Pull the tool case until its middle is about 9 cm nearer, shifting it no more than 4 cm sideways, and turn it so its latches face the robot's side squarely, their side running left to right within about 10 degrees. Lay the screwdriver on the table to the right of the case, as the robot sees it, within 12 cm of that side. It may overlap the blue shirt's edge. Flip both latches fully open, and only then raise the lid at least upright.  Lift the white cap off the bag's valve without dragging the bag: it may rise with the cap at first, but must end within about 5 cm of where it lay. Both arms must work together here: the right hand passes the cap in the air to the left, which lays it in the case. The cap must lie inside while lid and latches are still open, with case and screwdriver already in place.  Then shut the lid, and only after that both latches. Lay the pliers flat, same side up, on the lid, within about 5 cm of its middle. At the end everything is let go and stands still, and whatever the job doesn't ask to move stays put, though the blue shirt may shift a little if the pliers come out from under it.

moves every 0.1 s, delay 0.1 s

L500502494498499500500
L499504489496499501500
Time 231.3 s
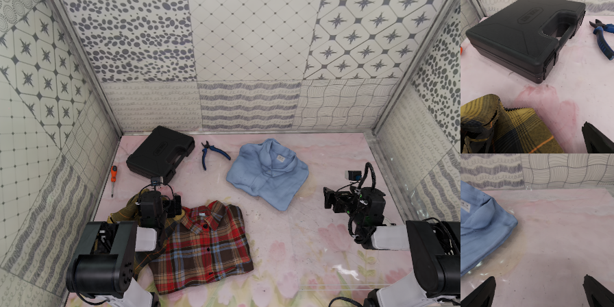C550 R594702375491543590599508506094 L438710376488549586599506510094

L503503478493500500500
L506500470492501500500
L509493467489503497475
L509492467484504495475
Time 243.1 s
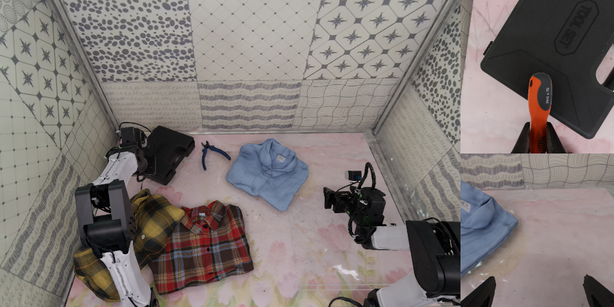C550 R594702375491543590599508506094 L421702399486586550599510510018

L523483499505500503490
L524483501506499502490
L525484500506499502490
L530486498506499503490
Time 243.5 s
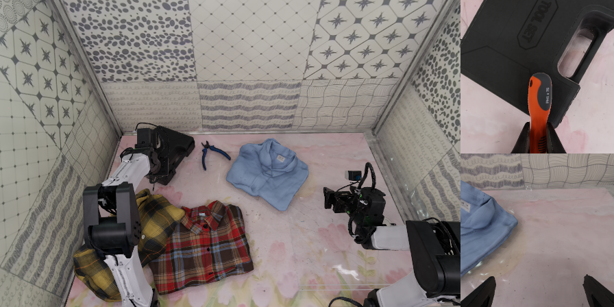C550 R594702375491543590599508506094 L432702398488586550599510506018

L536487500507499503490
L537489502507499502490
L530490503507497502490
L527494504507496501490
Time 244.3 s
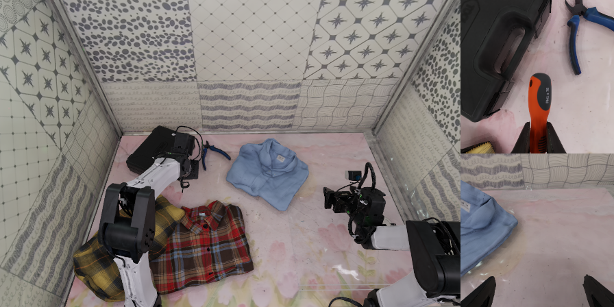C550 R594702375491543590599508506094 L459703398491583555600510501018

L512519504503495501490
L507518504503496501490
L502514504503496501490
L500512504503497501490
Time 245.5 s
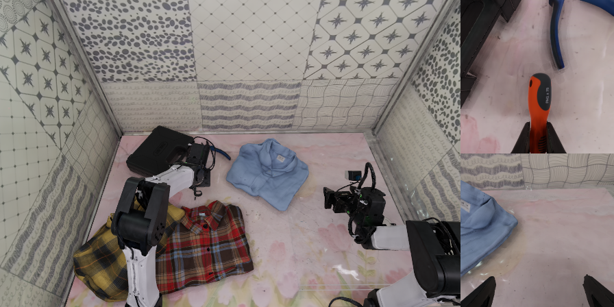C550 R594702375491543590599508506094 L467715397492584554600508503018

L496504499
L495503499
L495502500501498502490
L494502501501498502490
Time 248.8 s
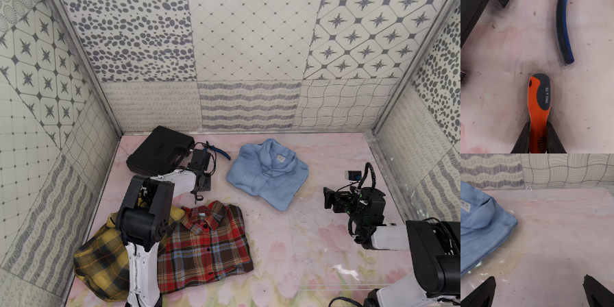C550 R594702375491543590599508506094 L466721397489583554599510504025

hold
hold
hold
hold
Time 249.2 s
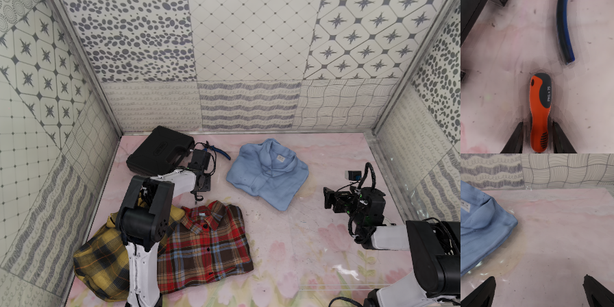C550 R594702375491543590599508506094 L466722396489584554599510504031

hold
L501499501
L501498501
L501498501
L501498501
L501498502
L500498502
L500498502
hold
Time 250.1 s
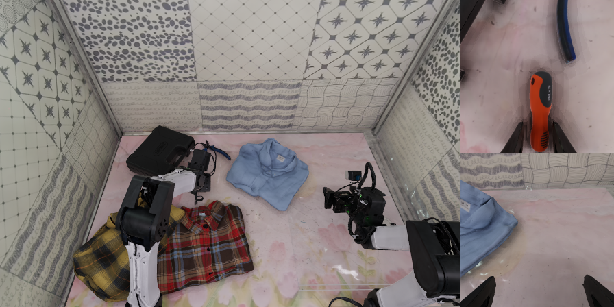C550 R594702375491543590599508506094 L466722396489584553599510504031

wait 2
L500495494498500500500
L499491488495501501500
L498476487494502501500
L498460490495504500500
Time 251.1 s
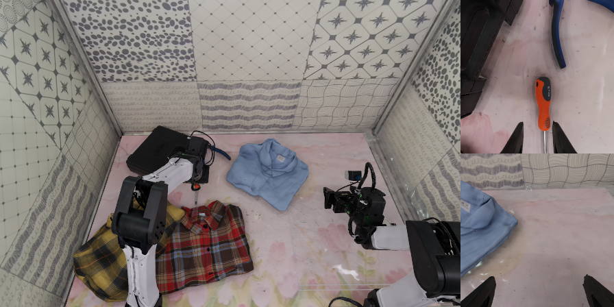C550 R594702375491543590599508506094 L465709399491586549599513497031

L476503520485523511500
L478511517483524511500
L486510506486519508500
L488505505489517507500
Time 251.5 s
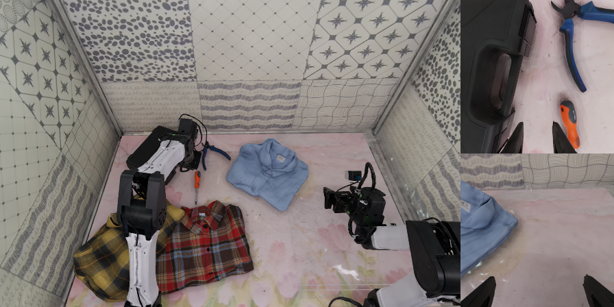C550 R594702375491543590599508506094 L457706410491589544595521478031

L490502504491515506500
L490501510493514505500
L489503508494511504500
L491504505495508503500
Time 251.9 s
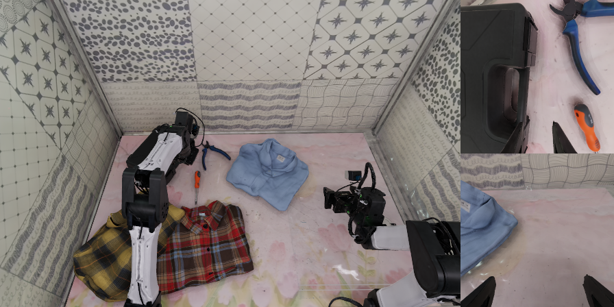C550 R594702375491543590599508506094 L454705415491591541590525464031

L495503503497506502500
L497502504498505502500
L498501505499504501500
L497502506500503501500
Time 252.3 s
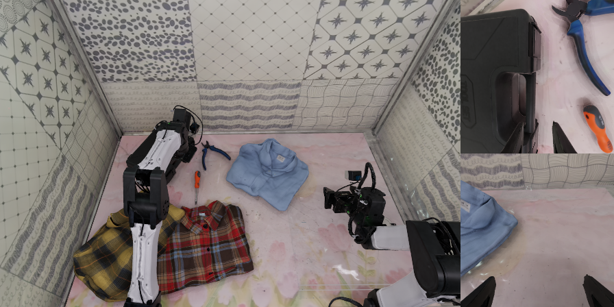C550 R594702375491543590599508506094 L452705417490591540587527459031

L496502506
L495503505500502501500
L496503504
L497504500
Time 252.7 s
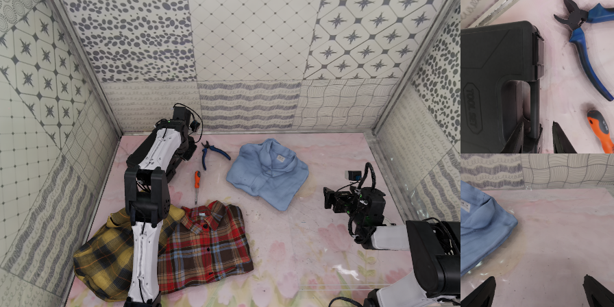C550 R594702375491543590599508506094 L452704419490591541586528458031

L498503500
L498504500
L498504500
L498503500
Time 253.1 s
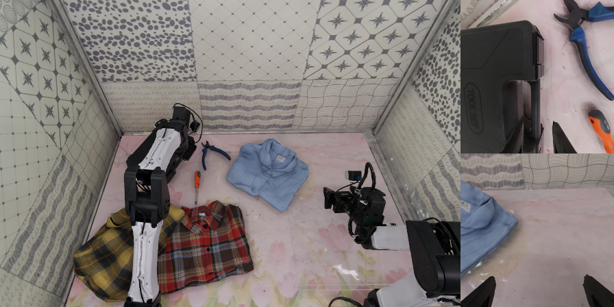C550 R594702375491543590599508506094 L452704419490591541586529457031

L499503500
L500503500
L501503500
L501503500
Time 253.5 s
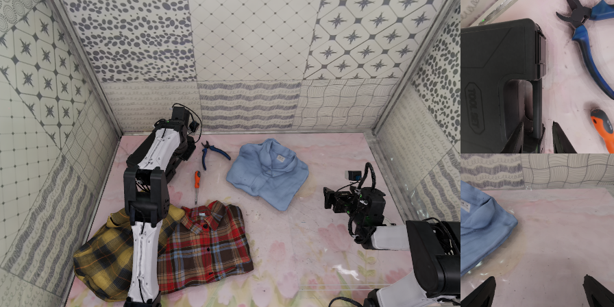C550 R594702375491543590599508506094 L451704419490591541586529457031

hold
hold
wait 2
L500506505501500499505
L500511510502500499505
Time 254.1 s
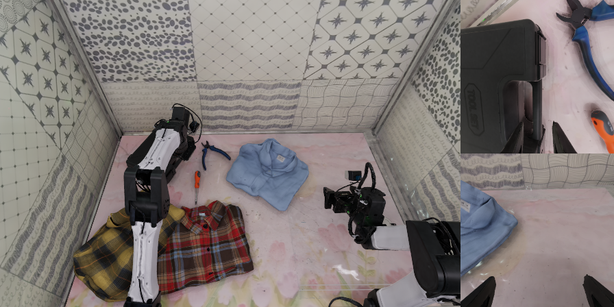C550 R594702375491543590599508506094 L451705420490591541586529457032

L499518513
L498519514
L498515513
L499504512
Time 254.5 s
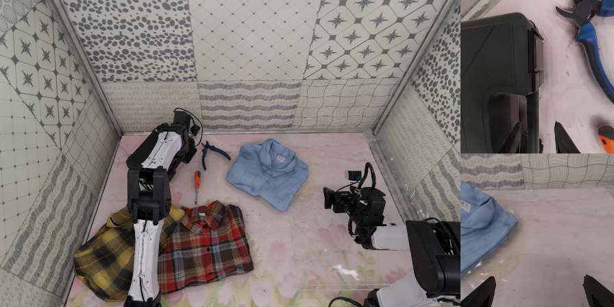C550 R594702375491543590599508506094 L451713421491591540586528457036

L499498512504500500500
L499495512504500500500
L498497511504500500500
L498500510
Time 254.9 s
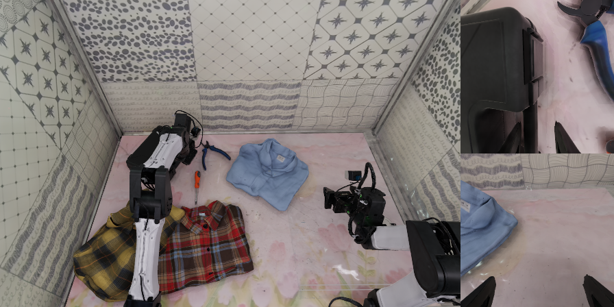C550 R594702375491543590599508506094 L451716423491591540586528457036

L497499508
L497500506501499500500
L498499505
L498499504500499500500
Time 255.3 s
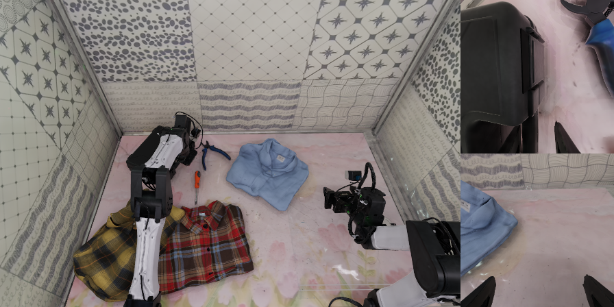C550 R594702375491543590599508506094 L451718424491591540586528457036

L498497503
L498495503
L498494501
L498493501
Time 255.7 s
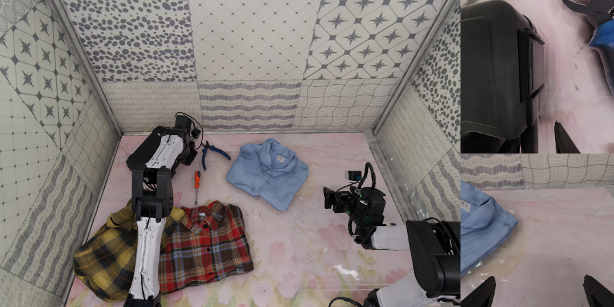C550 R594702375491543590599508506094 L451719425491591540586528457036

L498493501
L498493501
L499496501
L499497500
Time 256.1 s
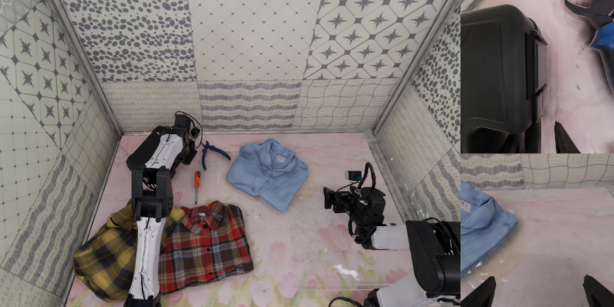C550 R594702375491543590599508506094 L450718425490591540586528457036

L500498501
hold
hold
hold
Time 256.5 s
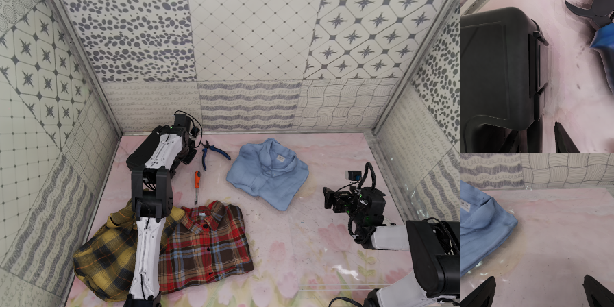C550 R594702375491543590599508506094 L450718425490591540586528457036

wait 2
L500500500501500500495
L500500500501500500495
L500500500500500500493
L500501499500500500493
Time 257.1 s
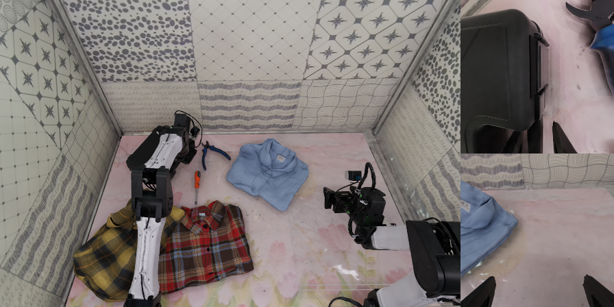C550 R594702375491543590599508506094 L450718425490591540586528457031

L500500499500500500493
L500500499500500500493
L500500499500500500493
L501500499500500500493
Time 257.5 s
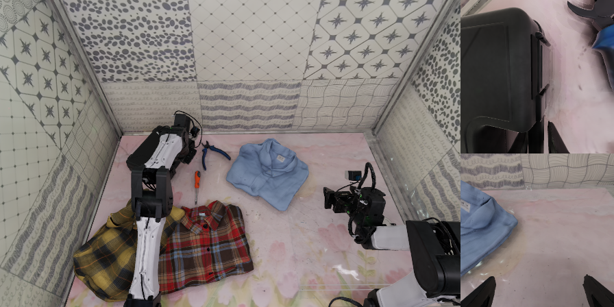C550 R594702375491543590599508506094 L450718425490591541586529457020

L502500498500501500493
L502500498499501500495
L502500498499501500495
L501499498499501500506
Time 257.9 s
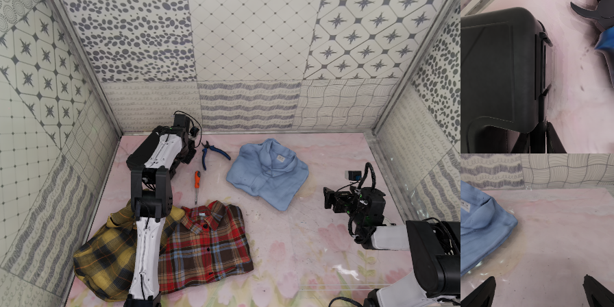C550 R594702375491543590599508506094 L450718425490591541586529458018

L501499498
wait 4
L502498501501503499500
L503496503504505497500
L502496498504509497500
L501496493504513497500
L497496489503515498500
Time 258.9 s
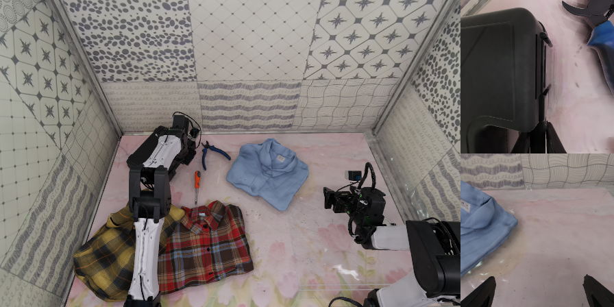C550 R594702375491543590599508506094 L450718424494590542585527455018

L494496487503517500500
L490496485503518501500
L489496484503519501500
L487496484503521502500
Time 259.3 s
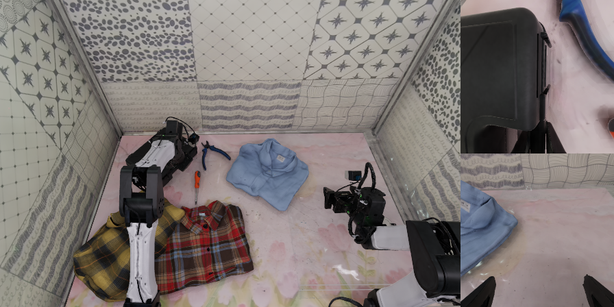C550 R594702375491543590599508506094 L450718417503591542578524442017

L486496483503521502500
L485496483503522503500
L485496482503522503500
L484497481502523503500
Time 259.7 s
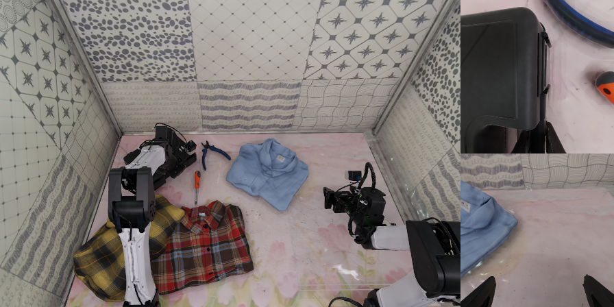C550 R594702375491543590599508506094 L446718410512591540566523428017

L484497479502524503500
L484497478502524502500
L485498476501524502500
L485497477502524502500
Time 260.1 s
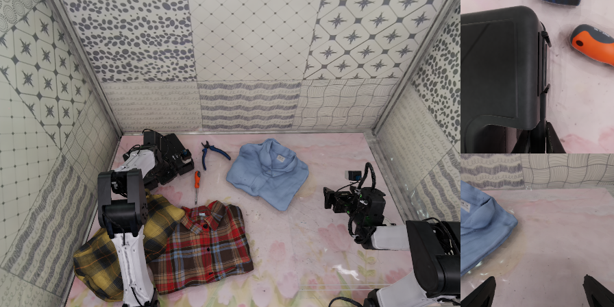C550 R594702375491543590599508506094 L442718403521591536550522416017

L486497477502524502500
L486497476502525501500
L486497476502525501500
L490496483503520501500
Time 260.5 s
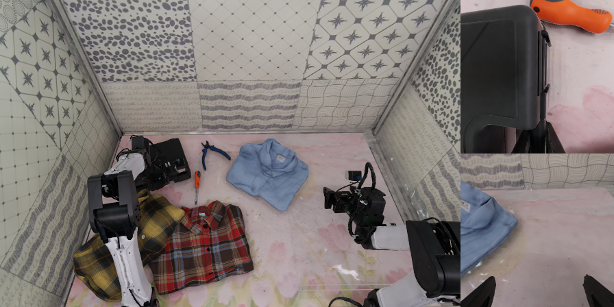C550 R594702375491543590599508506094 L438718396529591531531522408017

L491496484503518501500
L491496486504517501500
L490495487504516501500
L491495490504513501500
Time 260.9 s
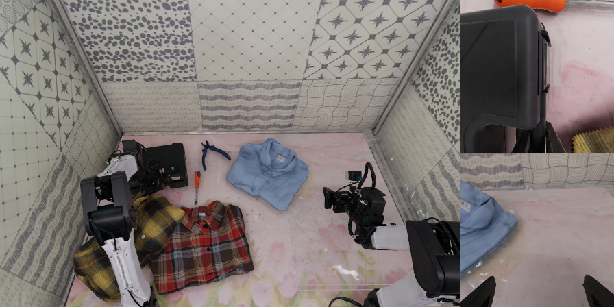C550 R594702375491543590599508506094 L435718390534591526516522404017

L492495493504511502500
L493495494504509502500
L492495494504508502500
L491495495504507502500
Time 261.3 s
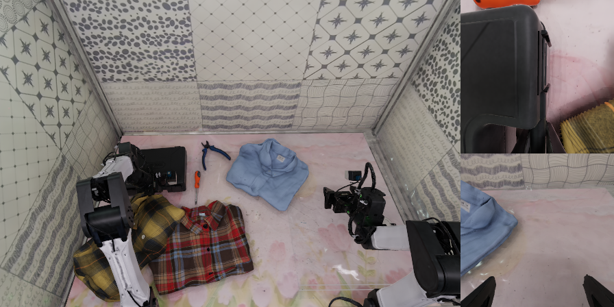C550 R594702375491543590599508506094 L433718387536590523507522403017

L490495497505506503500
L489495500506505504500
L490495502506504504500
L491495504505502503500
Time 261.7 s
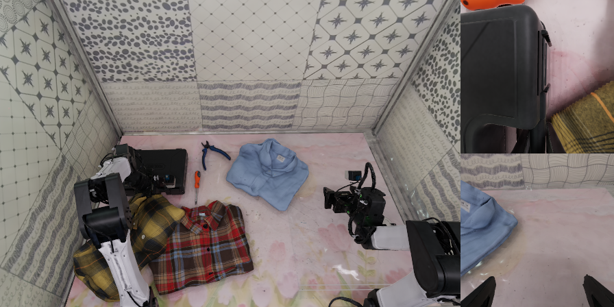C550 R594702375491543590599508506094 L432718385536590522502523403017

L492495505505501503500
L492495505505501503500
L492495505505501503500
L492495505504501503500
L493495505504500503500
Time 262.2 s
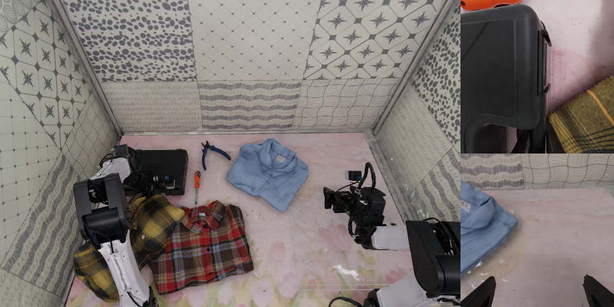C550 R594702375491543590599508506094 L432718385536590522500524403017

L494495506504500502500
L494495506504500502500
L495496506503500502500
L497496506503500501500
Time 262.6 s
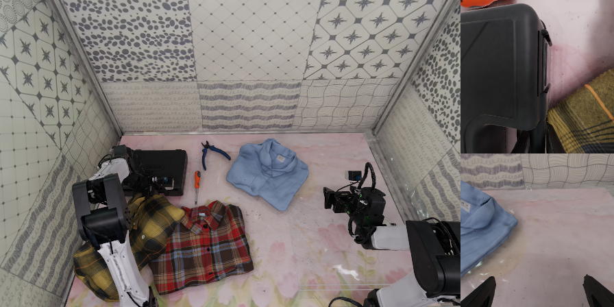C550 R594702375491543590599508506094 L431718384536591523499524403017

L499496506503499501500
L499496506503499501500
L499496506
L499496506
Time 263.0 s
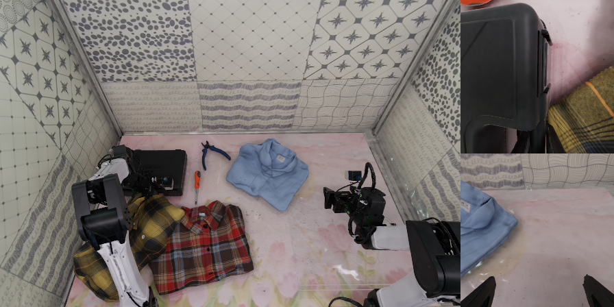C550 R594702375491543590599508506094 L430718384535591523499525403017

L500496505
L501496504
L502496503
L503496502
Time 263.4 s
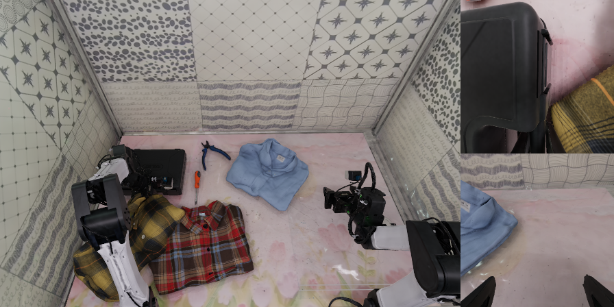C550 R594702375491543590599508506094 L429718385533591524499526403018

L503496502
L503497501
L504497501
L504497501
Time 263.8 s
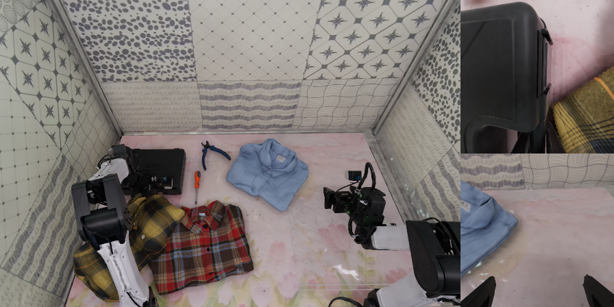C550 R594702375491543590599508506094 L429718386533591525500526404018

L503497501500501498514
L503497501500501498514
L503499499499501498509
L503508494496501498500
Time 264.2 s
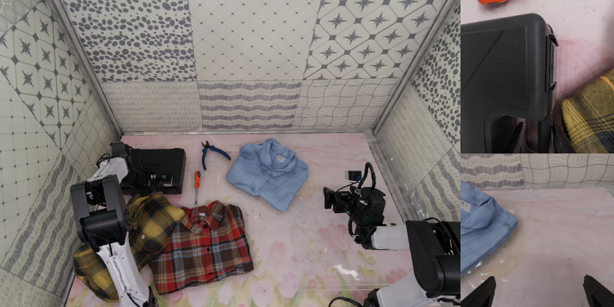C550 R594702375491543590599508506094 L429715388533590529500531405031

L503512492495501499500
L503512492495500499500
L502512492495500499500
L502512492495500499500
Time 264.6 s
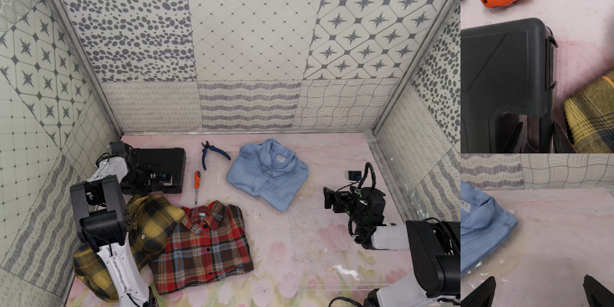C550 R594702375491543590599508506094 L429714388533589530499532405031

L501511492495500499500
L501511493495500499500
L501509493496500500500
L501506495
L500502497
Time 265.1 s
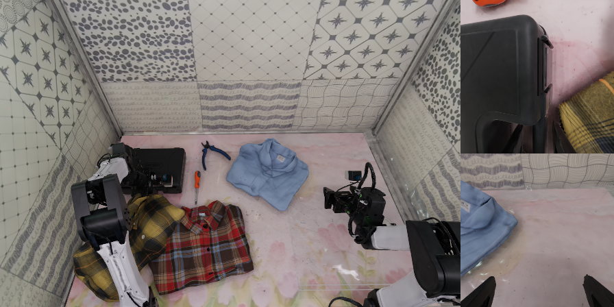C550 R594702375491543590599508506094 L430716387534590527499529404031

L499502497
L499502497
L499502498
L499502498
L499501498
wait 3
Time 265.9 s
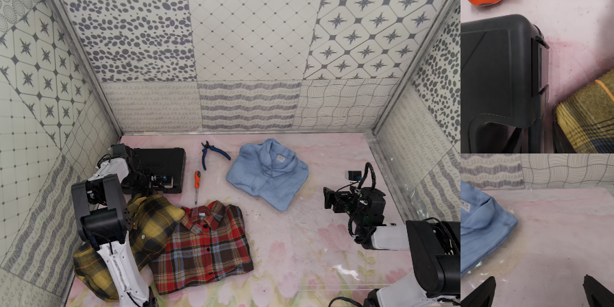C550 R594702375491543590599508506094 L430717386534590526499528404031

hold
hold
hold
L500492493497500500500
L500486486494499500500
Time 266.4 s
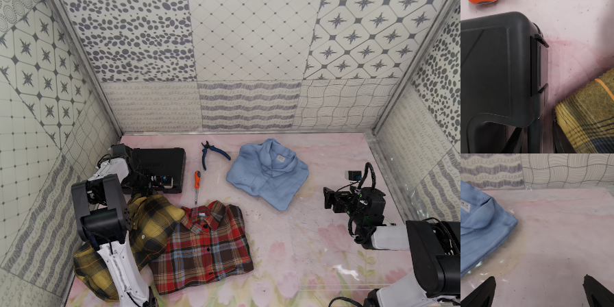C550 R594702375491543590599508506094 L430717386534591525499527404031

L500470486495499504522
L501454489496498508522
L508450502498496515538
L516453516500494521527
